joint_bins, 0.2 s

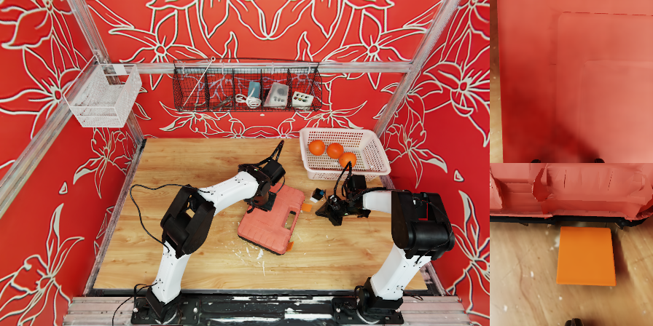R joints -3 104 49 -21 -36 -66, 331 -224 16, 24 58 -78, 92 -39 0, 0. L joints -44 119 93 -49 -6 -19, 339 4 71, 25 -10 -96, -39 -92 -1, 29. Camera -131 63 876, 64 0 -77, 0 -100 0

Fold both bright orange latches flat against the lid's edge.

127 133 132 128 128 127 0 128 128 128 128 128 128 78
